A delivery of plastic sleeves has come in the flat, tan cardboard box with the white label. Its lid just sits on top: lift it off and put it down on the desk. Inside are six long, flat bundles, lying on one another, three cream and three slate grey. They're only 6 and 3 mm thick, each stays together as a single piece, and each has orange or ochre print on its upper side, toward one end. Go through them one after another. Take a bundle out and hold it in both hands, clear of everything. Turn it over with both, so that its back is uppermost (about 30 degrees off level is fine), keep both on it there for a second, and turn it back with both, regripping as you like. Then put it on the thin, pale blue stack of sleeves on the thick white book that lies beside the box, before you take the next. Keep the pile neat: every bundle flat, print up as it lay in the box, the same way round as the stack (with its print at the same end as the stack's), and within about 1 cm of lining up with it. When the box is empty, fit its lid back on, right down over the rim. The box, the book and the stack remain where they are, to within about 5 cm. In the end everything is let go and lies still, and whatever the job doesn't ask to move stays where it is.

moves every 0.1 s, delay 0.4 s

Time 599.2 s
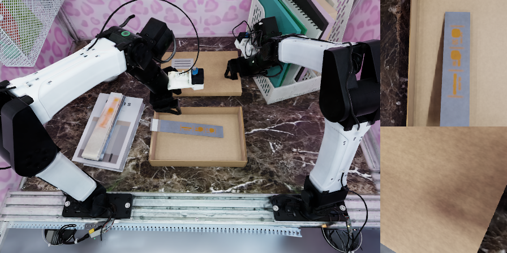C561 R533655396460584536589528535089 L486634348539592503500503400067

hold
hold
hold
hold
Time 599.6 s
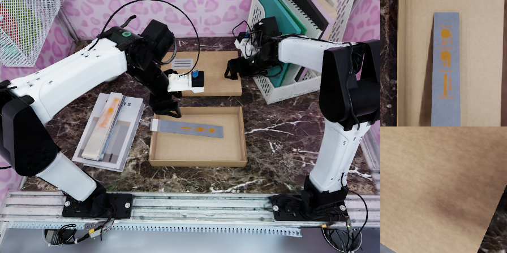C561 R533655396460584536589528535089 L487634345539592499498499400067

hold
L498515501503500498500
L497530501506500495500
L496536500508500493500
L498532505512500490500
L502525514516500487500
L503521516515500487500
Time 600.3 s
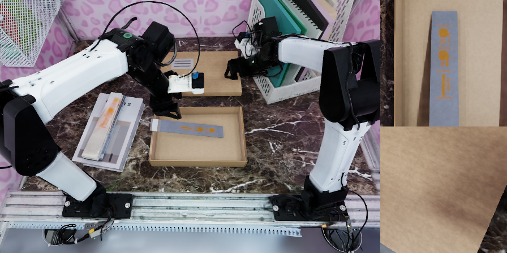C561 R533655396460584536589528535089 L486638344539592497498498400067

L505519516510500491500
L506515516507500494500
L506514514503500497500
L502515509
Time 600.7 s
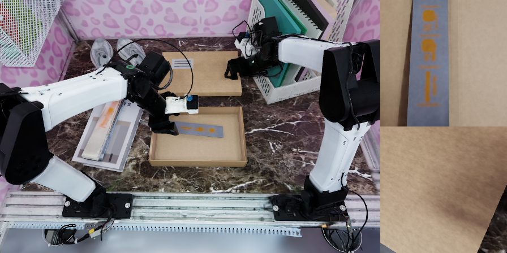C561 R533655396460584536589528535089 L483653340542591499497500400067

L499515505499499500500
L498512504499499500500
L498512503498499501500
L497513503497499501500
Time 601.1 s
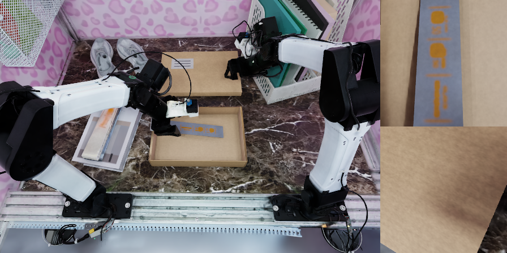C561 R533655396460584536589528535089 L485659343546589502496505400067

L498510503
L498508504499498500500
L499506505499498500500
L499507504
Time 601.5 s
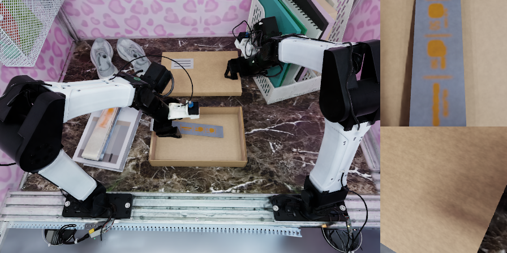C561 R533655396460584536589528535089 L485663343545589499495502400067

L499505504
L500501505
L499499505
L499500505
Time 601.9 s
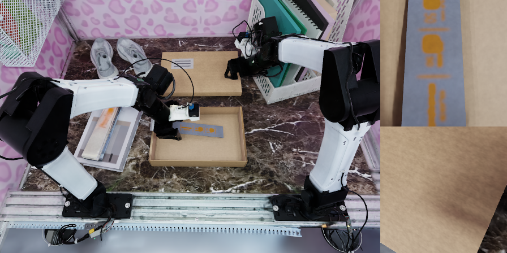C561 R533655396460584536589528535089 L484666343543590497495499400067

L499500505
L499500505
L499500504
L499500502
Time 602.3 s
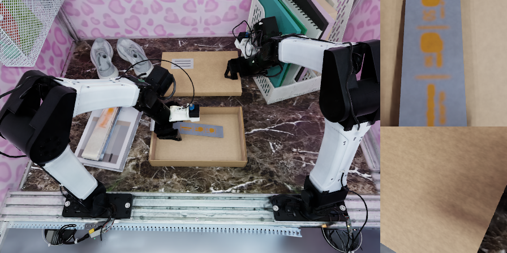C561 R533655396460584536589528535089 L484667343543590496495498400067

hold
hold
hold
hold
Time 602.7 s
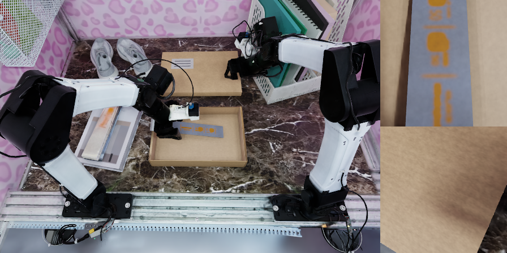C561 R533655396460584536589528535089 L484666344544590498496499400067

L500501499499500501494
L500501499499500501494
L500501499500500501488
L500499500500500501488
L500499500500501501488
L500499500500501501488
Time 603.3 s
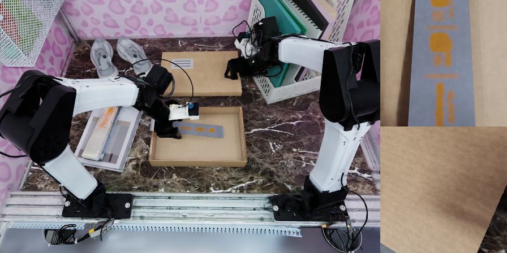C561 R533655396460584536589528535089 L484667344544590498497499400062

L500499501501501500488
L501499501501501500488
L500499501501500500494
L500499501501500500494
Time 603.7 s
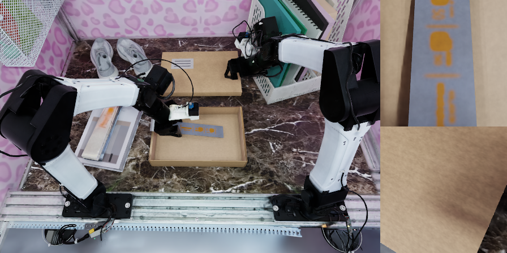C561 R533655396460584536589528535089 L484667344544590498497499400045

L500493501502500499494
L500488501504500498504
L501473502509500495500
L501457502513500492500
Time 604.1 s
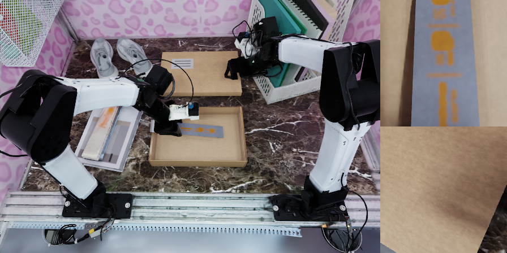C561 R533655396460584536589528535089 L484667344544590498497499400044

L496450500511499489500
L491453497506498488500
L484464493495498486500
L480470490487498485500
L487479490489500488500
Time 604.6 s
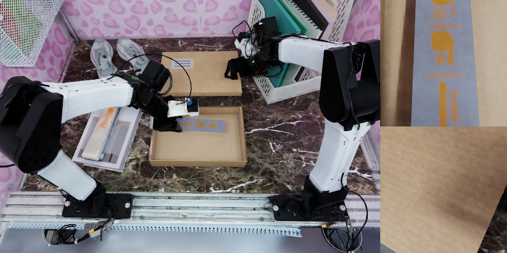C561 R533655396460584536589528535089 L485656345550586507498509400044

L498483490494502491500
L504489490497503494500
L505491492499503495500
L504491495501502496500
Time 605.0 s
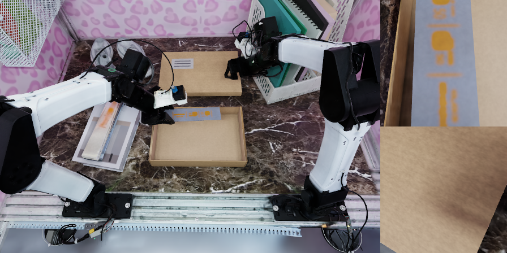C561 R533655396460584536589528535089 L479648346558582506504504400044

L504491497502502496500
L503492498502501497500
L502496499
hold
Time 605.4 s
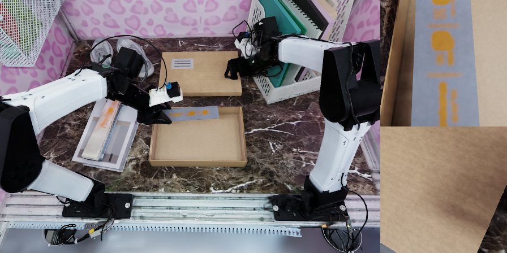C561 R533655396460584536589528535089 L478646345561579502504499400044

hold
hold
hold
hold
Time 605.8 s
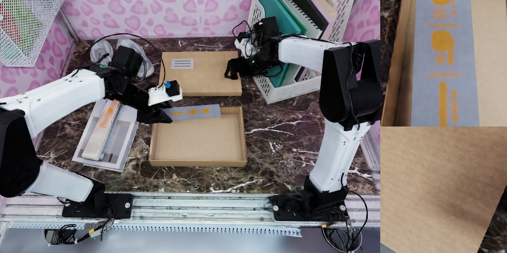C561 R533655396460584536589528535089 L479644344563577502503500400044

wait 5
L487502499500492500500
L476502498500485500500
L466500498500478500500
L462497504501474501500
L461498507501472501500
L460501506500472502500
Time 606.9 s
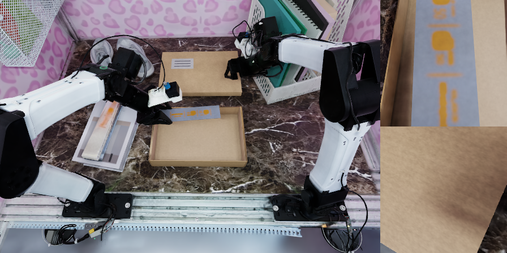C561 R533655396460584536589528535089 L477645342563577503506499400044

L459502506500471502500
L459502506500471502500
L458502505500471502500
L458502505499471502500
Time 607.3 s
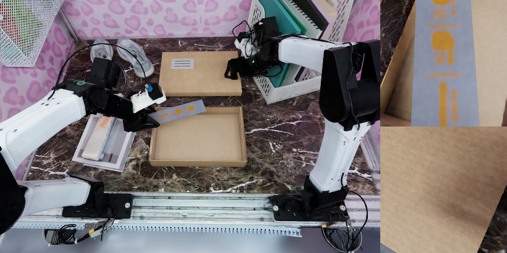C561 R533655396460584536589528535089 L467644341562576517527500404044

L457503504499471502500
L457504502498471502500
L457505500498471502500
L457504499497471502500
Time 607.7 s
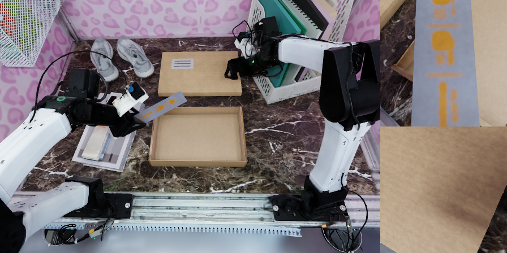C561 R533655396460584536589528535089 L456644342555576534552500415044

L456504499497471502500
L456504499497471502500
L455505497497471502500
L456505497497471502500
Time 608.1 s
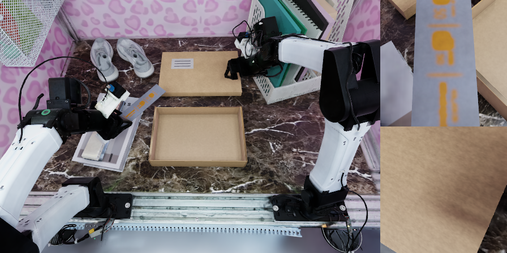C561 R533655396460584536589528535089 L443644343543576549576500435044

L460511497499474502500
L467517498500479502500
L474517499501484502500
L480513504503489503500
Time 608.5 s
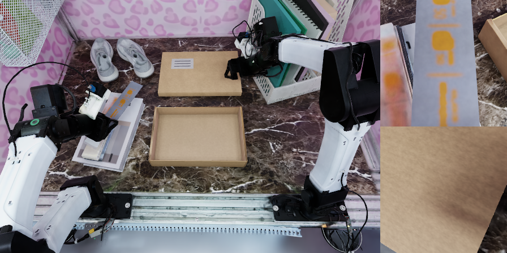C561 R533655396460584536589528535089 L432644343530576558589500454044

L485509507505492504500
L488509507505494504500
L488506507504495504500
L489504508504496504500
